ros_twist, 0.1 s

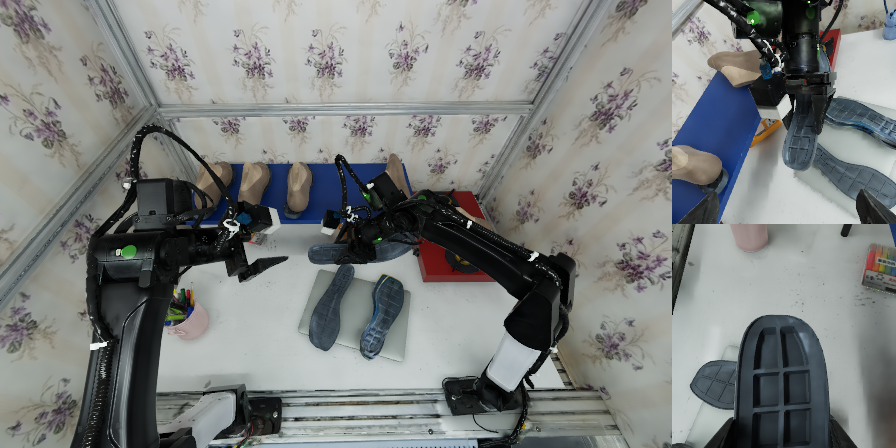R 300 42 236, 5 70 -71, 100 -6 1, 52. L 238 169 385, 40 -79 -46, -90 -24 -36, 82. Camera -74 83 789, 64 -6 -76, -8 -100 1

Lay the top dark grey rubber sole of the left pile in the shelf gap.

right_twist: {linear: {x: -0.005, y: 0.008, z: 0.083}, angular: {x: 0.38, y: -0.48, z: 0.53}}
right_gripper: {position: 0.011}
left_twist: {linear: {x: 0.017, y: -0.032, z: -0.022}, angular: {x: 0.02, y: 0.00, z: 0.02}}
left_gripper: {position: 0.081}
